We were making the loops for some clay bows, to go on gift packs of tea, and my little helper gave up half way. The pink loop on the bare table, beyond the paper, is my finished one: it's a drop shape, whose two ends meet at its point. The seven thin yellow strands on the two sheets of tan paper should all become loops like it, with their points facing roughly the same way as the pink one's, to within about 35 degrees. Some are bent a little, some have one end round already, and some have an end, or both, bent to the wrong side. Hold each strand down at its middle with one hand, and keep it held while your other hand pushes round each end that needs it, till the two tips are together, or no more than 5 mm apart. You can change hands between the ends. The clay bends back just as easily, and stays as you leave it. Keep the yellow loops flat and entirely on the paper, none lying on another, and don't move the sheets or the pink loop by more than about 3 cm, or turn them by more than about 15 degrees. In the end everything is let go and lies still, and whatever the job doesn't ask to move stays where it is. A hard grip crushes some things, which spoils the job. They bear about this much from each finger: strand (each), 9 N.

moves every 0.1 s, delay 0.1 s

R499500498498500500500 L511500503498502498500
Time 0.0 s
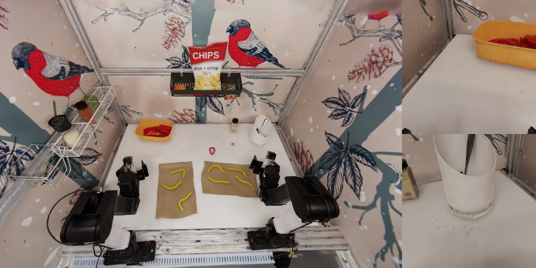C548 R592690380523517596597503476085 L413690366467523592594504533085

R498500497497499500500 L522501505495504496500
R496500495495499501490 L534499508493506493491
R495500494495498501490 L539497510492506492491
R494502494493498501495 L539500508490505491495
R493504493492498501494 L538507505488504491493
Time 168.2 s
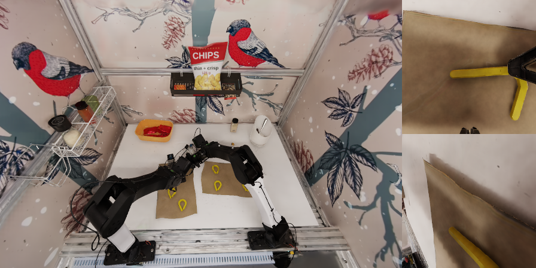C548 R474713371421558482556581518000 L467706355482584551595502530000

R502509501 L491499540503500498500
R502511501 L493499540503502497500
R502511501 L500497529503503497500
R502511501 L502496524503504497500
R502511500 L504496522503504497500
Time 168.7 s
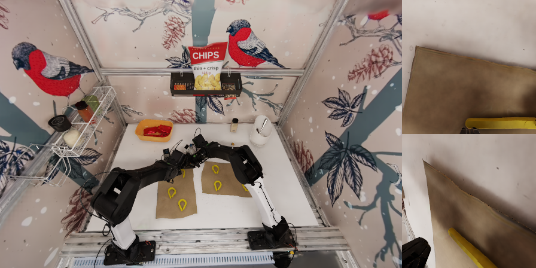C548 R474713371421558482555581518000 L460709366478583551594504534000

R502510500 L504501519502504497500
R502509500 L503505514501503497500
R502509500 L504507510500503497500
R502509500 L505505508501503497500
R502507499 L505502507501503497500
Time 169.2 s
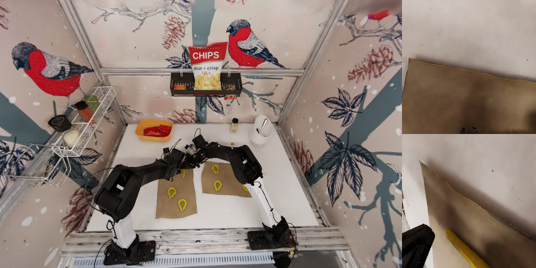C548 R474714371421558482555581518000 L459712369479583551594504533000

R501504499 L505500506501503497500
R501503498 L504500504500502497500
R502503498 L504500503500502498500
R502503498 L504500503500502498500
R502503498 L504500503500502498500
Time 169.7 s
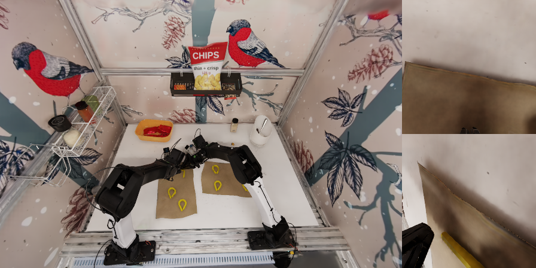C548 R474715371420558482555581519000 L459712370480583552595503532000

R502503498 L503503503
R502503498 L502505503
R502503498 L502506503
R502503498 L501508501
R502503498 L501509500
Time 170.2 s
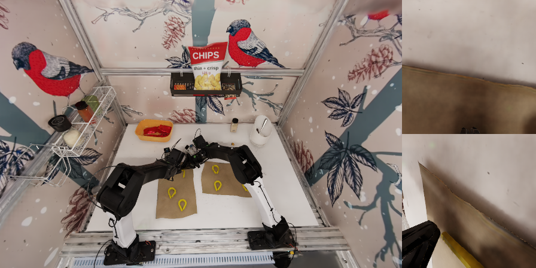C548 R474715371420557482554582519000 L460714371482584552595502531000

R501503498 L500507499
R501502498 L500504500
R502503499
R502502499
R502502499
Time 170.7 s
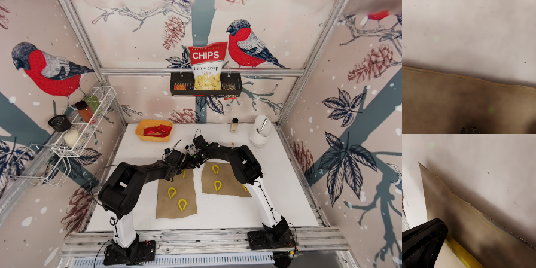C548 R474715371420557482554582519000 L460715371482583552595502531000

R501502499
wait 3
L502500494
L504500488
L504499489
L503496493
L503496493
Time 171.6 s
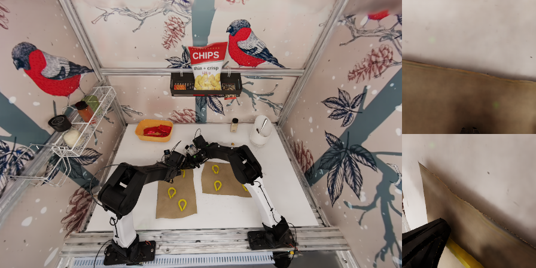C548 R474715371420557482554582519000 L460717370481583552595502531000

L503496493
L503496493
L503496493
L502497494
L501497497
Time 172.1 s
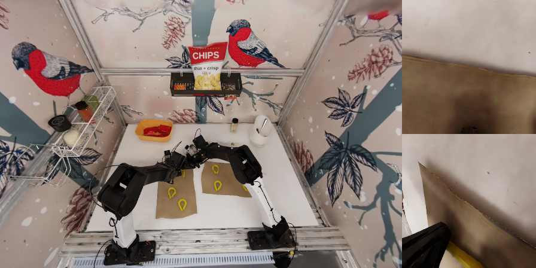C548 R474715371420557482554582519000 L460717368481583552595502531000

L503498494
L506499490
L510499487
L512499487
L510498490
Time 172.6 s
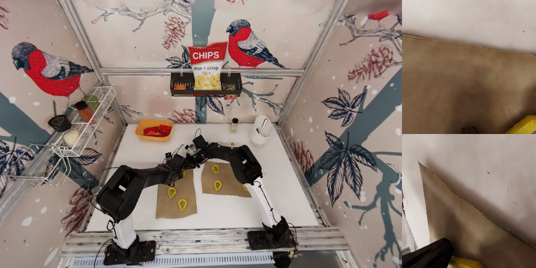C548 R474715371420557482554582519000 L463717364483584551595502530000

L508499492
L504498494501498500514
L502498496501498501510
L500498496501498501518
L498498496501499501509
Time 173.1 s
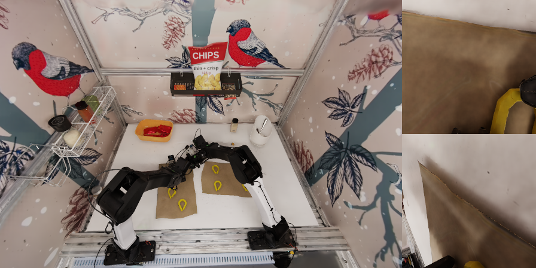C548 R474715371420557482554582519000 L467717360483584551595501530014

L497498495501499501506
L496498494
L497497494
L497498494
L497497498
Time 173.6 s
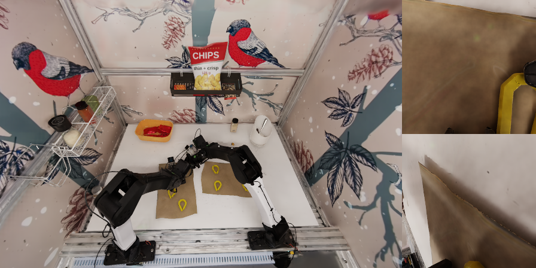C548 R474715371420557482554582519000 L467717357483585550595501530021

L498497501
L498497503502499502540
L498497504502499502540
L497497504502499502522
L497497505503499501500
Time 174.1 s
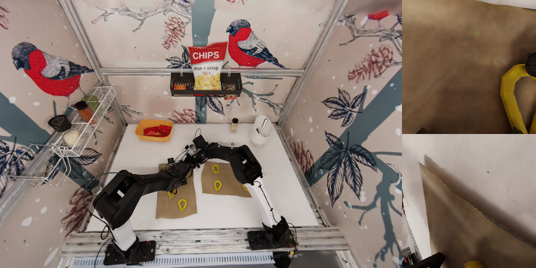C548 R474715371420557482554582519000 L467717356483585550595501530060

L498497505503499501500
L499498504
L500498504
L500499503
L500499502
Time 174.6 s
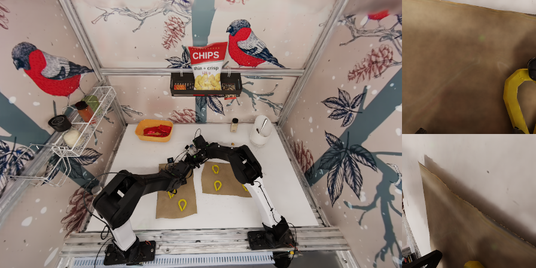C548 R474715371420557482554582519000 L466716356482584551595502531062

hold
hold
hold
L501500500500500500508
L501500500500500500508
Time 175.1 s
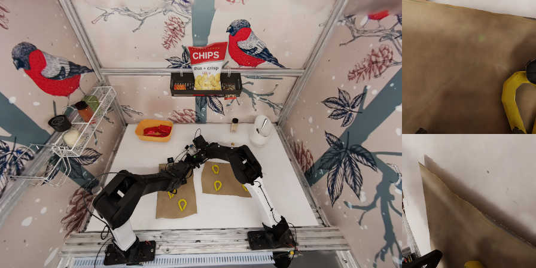C548 R474715371420557482554582519000 L466716357482583552595501531064

hold
hold
hold
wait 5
R499486500 L500499500499500500460
R498471499 L500497500499500500460
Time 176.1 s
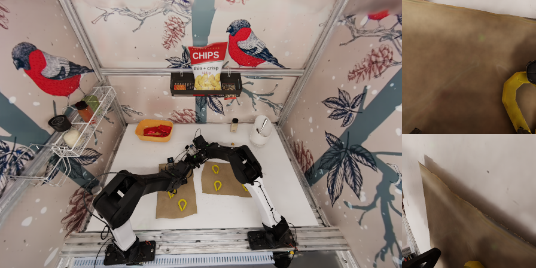C548 R474715371420557482554582519000 L466716357482583552595502531060

R498465499 L500496500499500500460
R497453503 L501478500500500500470
R494441506504500504500 L501460501500500499480
R501432508506500506514 L499450501501500499506
R508423509509499508507 L495453499500500500507
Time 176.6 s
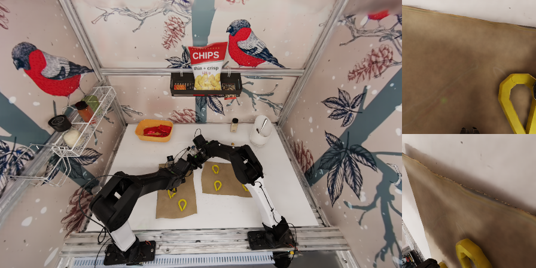C548 R478714368426564478564576511001 L467709357482583553595501531000

R504430510510499510507 L494475494497501502510
R514443510510499509500 L490492492495501503507
R524459508510499507500 L487499493495501503500
R531467505509499505500 L487496496497501502500
R534467506510499505507 L488494496498501501508
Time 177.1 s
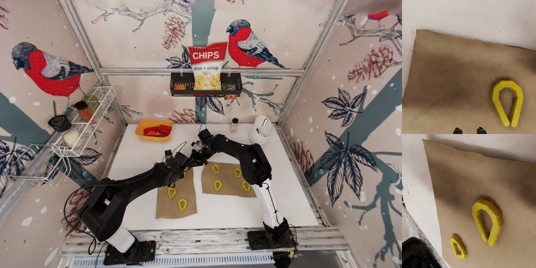C548 R487703367428566480565575511009 L465700357482583553595501531009

R533464508511499505507 L490494496498501500508
R531464507512499506500 L490496495
R532465507512499506507 L489498495497502500507
R533467507512498505507 L489498494497502500507
R532468508512498505500 L489499494497502500500
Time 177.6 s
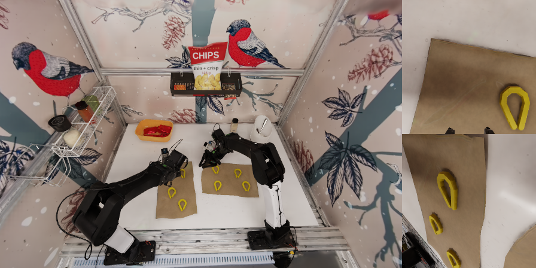C548 R505702366431570482570571511021 L461696358481582554595500532021

R533469507512498504507 L490499493497502500507
R534470506511498504507 L490500494497502500507
R533471506511498503500 L490500494496502500500
R534472506511499503507 L490499494497502500507
R536473505511499503507 L490499494497502500507
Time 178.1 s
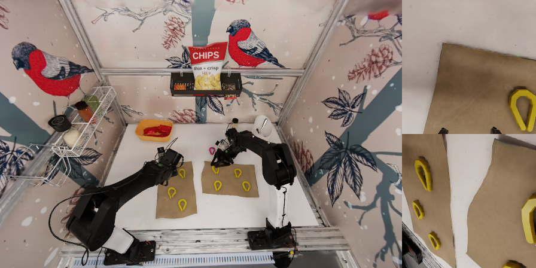C548 R522700367434574484573568512031 L457694358481582554595501533031

R535473505511499503500 L491498494497502500500
R536474506511499502507 L490499494497502500508
R536475506511498502507 L490500494497502500508
R536476505511498501500 L491499494497503500500
R537476505511498501507 L491499494497503500507
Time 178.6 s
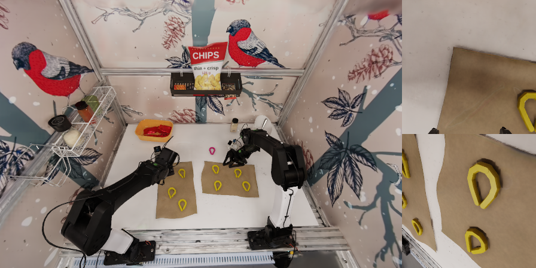C548 R540698366437577486576564512042 L454692357481582554594501533043

R537476505511499501507 L491499494497503500507
R537476505512499501500 L491500494497502500500
R536477505512499500507 L491500493497502499507
R532478506512498500507 L492501493497502499507
R526479507511498500500 L493501494497502499500
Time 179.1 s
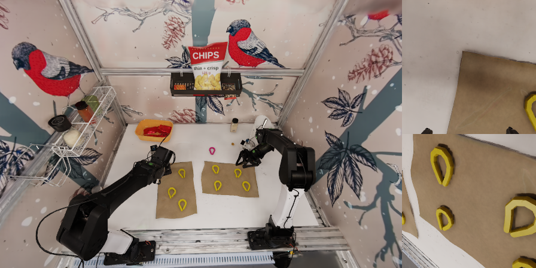C548 R558696365441580489579561513054 L450690357480582554595501533055

R521479508511498501500 L495501494497503499500
R516478511511499501500 L497502495497503500500
R513478514512500501500 L498502495497502500500
R510478515512500501500 L498503495497502499500
R508479515512500502500 L498502496497502499500
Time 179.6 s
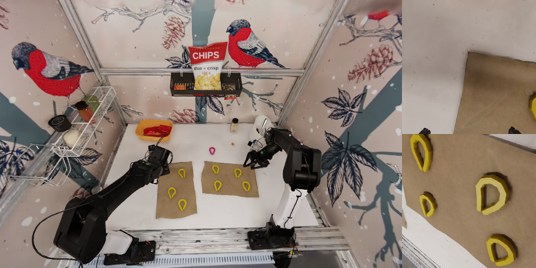C548 R567696363443581488580558514055 L448689356480582553595502532056

R507479516512500502500 L498501496498502499500
R507479517512501502500 L499501496
R507479517512501501500 L499500497
R506480516511501501500 L499501497
R503481516511501502500 L499502496
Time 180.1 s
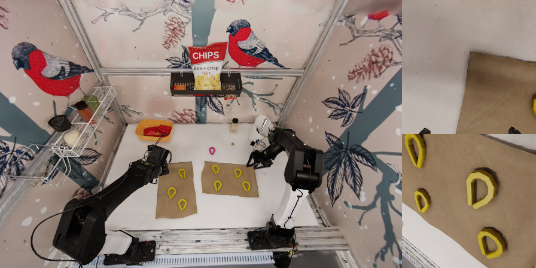C548 R571695362444582488580558515055 L447689356481582553595502532056

R500481517511501502500 L500502496
R499481517511501502500 L500502496
R498481517511501502500 L500503497
R498481517511501503500 L500503497
R498483515510501503500 L500503497
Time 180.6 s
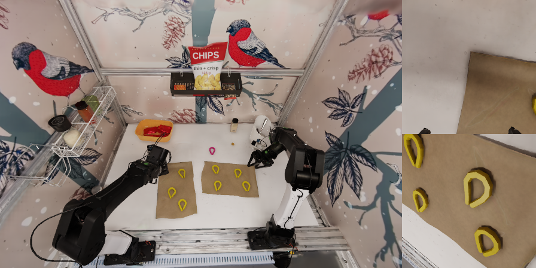C548 R572694363444582490581557516055 L447689356481583553595502531056

R497487511508501503500 L501502497
R497492507505501502500 L501501498
R498497505503501502500
R499500503
R500501502
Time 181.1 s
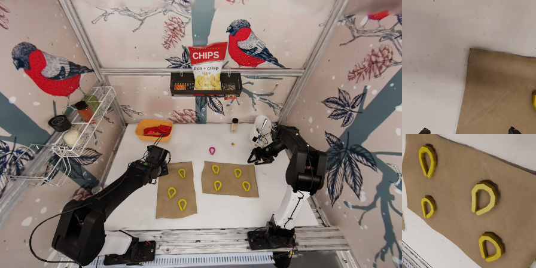C548 R571690366442581496579557520055 L447689355482583552595501530056

hold
hold
hold
hold
hold
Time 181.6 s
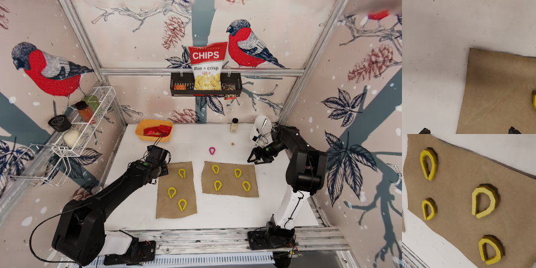C548 R571690367442581497579558520055 L447689355482583552595501530056

hold
hold
hold
hold
hold
